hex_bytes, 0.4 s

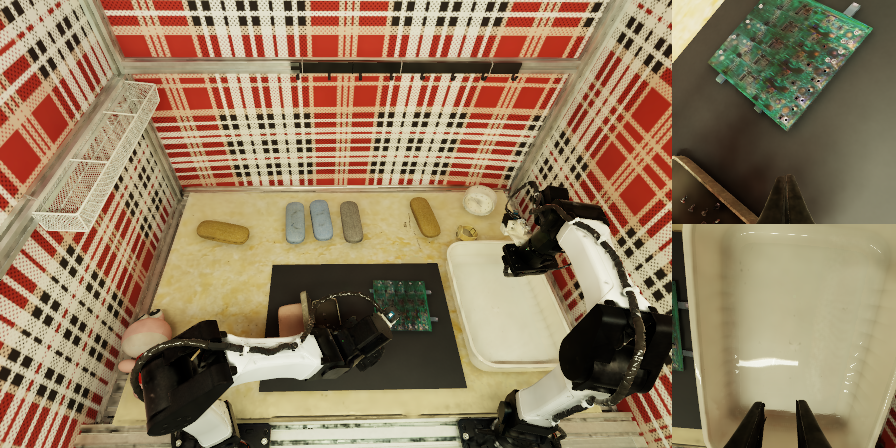R 430 720 452, -2 99 16, 99 0 12, 19. L 89 822 334, 37 76 53, 62 22 -75, 1. Camera 895, 1 77 64, 100 -1 0

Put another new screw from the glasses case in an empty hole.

800800800800800800C888449BB84897FA9D5DBFFF
